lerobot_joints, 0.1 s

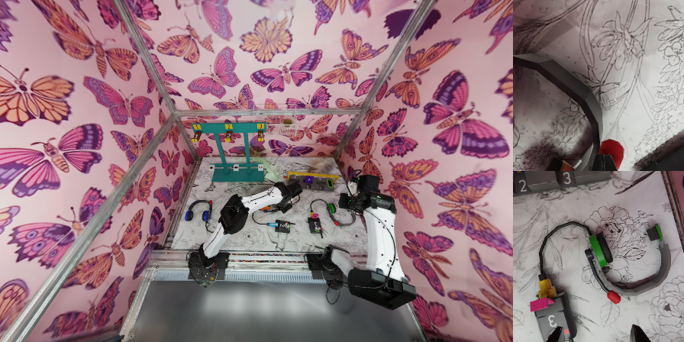R joints -18 61 68 -71 0 -2, 220 -377 216, 41 -14 -90, -28 -96 2, 43. L joints -58 129 111 -64 -7 -3, 271 -87 68, 19 -7 -98, -80 -59 -12, 0. Camera -107 35 872, 63 3 -78, 2 -100 -2
{"right_j1.pos": -18.1, "right_j2.pos": 60.9, "right_j3.pos": 67.6, "right_j4.pos": -71.3, "right_j5.pos": 0.4, "right_j6.pos": -2.1, "right_grip.pos": 48, "left_j1.pos": -58.2, "left_j2.pos": 128.9, "left_j3.pos": 111.5, "left_j4.pos": -63.7, "left_j5.pos": -7.2, "left_j6.pos": -2.7, "left_grip.pos": 0}

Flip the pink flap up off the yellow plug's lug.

{"right_j1.pos": -18.9, "right_j2.pos": 61.4, "right_j3.pos": 68.5, "right_j4.pos": -72.4, "right_j5.pos": -1.3, "right_j6.pos": -3.8, "right_grip.pos": 49, "left_j1.pos": -59.1, "left_j2.pos": 131.5, "left_j3.pos": 111.6, "left_j4.pos": -63.5, "left_j5.pos": -7.5, "left_j6.pos": -3.5, "left_grip.pos": 0}
